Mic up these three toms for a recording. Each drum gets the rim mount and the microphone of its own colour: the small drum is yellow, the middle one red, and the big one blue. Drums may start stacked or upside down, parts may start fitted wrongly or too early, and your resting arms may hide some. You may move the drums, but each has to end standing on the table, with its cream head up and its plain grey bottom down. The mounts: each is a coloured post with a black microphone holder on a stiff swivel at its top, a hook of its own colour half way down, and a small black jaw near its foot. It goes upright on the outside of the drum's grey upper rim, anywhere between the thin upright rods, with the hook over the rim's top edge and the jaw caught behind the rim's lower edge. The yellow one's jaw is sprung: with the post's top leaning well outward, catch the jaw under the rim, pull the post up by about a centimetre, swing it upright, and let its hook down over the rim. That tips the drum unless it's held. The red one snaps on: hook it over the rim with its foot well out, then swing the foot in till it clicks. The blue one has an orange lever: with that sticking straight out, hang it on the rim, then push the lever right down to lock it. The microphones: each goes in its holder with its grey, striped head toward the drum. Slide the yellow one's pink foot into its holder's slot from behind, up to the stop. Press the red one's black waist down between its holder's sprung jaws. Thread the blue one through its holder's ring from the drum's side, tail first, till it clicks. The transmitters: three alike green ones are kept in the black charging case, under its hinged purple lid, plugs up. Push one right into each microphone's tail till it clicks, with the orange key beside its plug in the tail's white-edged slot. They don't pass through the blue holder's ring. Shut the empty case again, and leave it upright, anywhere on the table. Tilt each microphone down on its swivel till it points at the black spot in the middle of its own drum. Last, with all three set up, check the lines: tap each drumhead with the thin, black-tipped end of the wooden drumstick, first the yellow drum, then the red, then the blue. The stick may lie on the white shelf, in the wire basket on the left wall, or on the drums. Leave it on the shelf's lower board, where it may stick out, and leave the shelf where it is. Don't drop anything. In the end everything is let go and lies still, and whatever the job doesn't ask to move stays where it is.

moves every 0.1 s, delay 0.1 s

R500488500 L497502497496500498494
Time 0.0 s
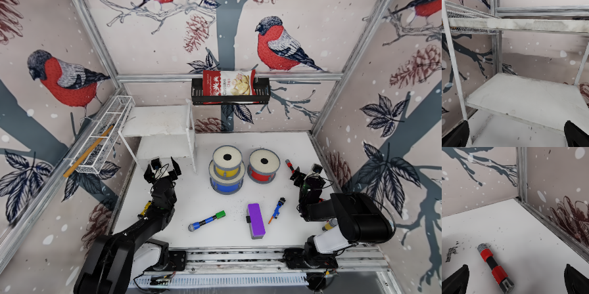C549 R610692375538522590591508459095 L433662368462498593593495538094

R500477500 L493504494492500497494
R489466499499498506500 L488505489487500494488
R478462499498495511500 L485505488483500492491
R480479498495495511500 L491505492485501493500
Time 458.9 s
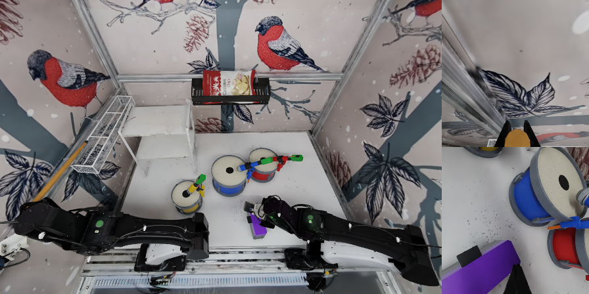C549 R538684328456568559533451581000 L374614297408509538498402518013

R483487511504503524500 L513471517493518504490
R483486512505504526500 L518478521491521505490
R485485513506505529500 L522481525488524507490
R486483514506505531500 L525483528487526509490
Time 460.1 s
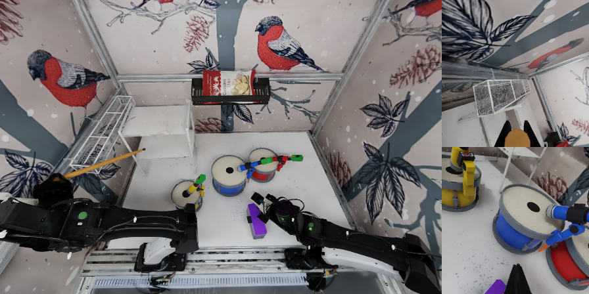C549 R534680335440539570562466571000 L391608317450515585536414536013

R495495501502499505500 L528526525488526510490
R495495501501499504500 L527529524488526509490
R497494501501499504500 L527530524488526509490
R498497501 L527531523489526508490
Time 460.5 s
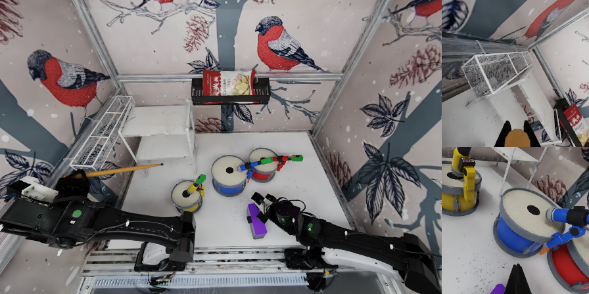C549 R533679335439535570562467571000 L399616324471523593553423535013

L524531520490523507490
L519531516491519506490
L514529512492514504490
L510524508493510503490
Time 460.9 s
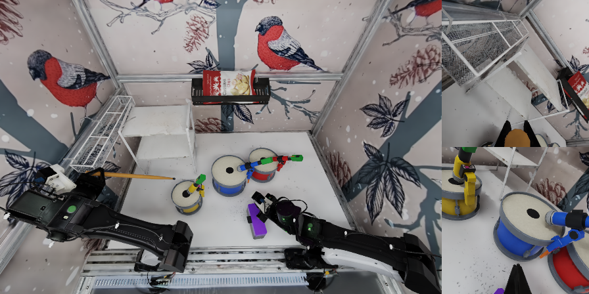C549 R532678335438534570563468571000 L406624331490530595565430528013

L505520504495506501490
L502518502497504500490
L501517501498502499490
L502515501
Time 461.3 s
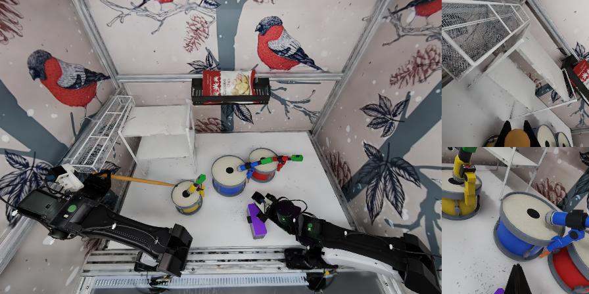C549 R532678335438534570563468571000 L406630331494533594567431528013

L501512502
L501510502
L501509502
L500506501
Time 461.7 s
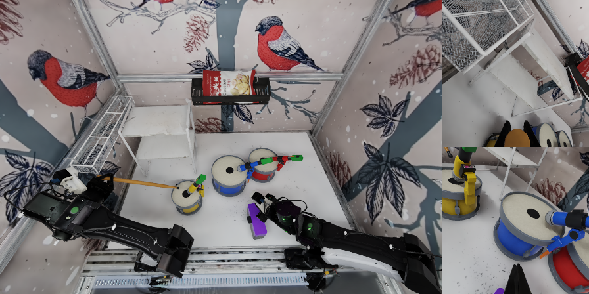C549 R532678335438534570563468571000 L406633332495534594567431528013

L500504501
L500502501
L500502501
L500502501
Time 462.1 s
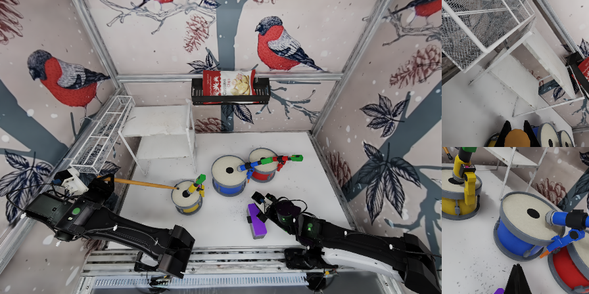C549 R532678335438534570563468571000 L406634332495533594567432528013

L500502501
hold
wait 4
L500509500
L500518500
